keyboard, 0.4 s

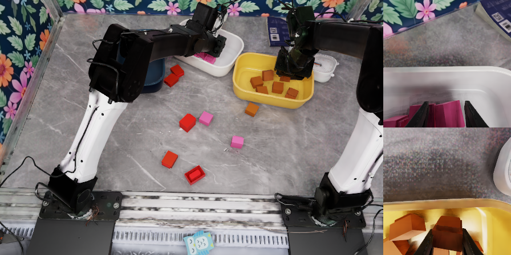R 303 646 545, 8 95 31, 95 2 -30, 34. L 86 647 686, 43 65 63, 83 -1 -55, 46. Camera 693, 0 88 48, 100 0 0

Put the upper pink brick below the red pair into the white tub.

R> z13
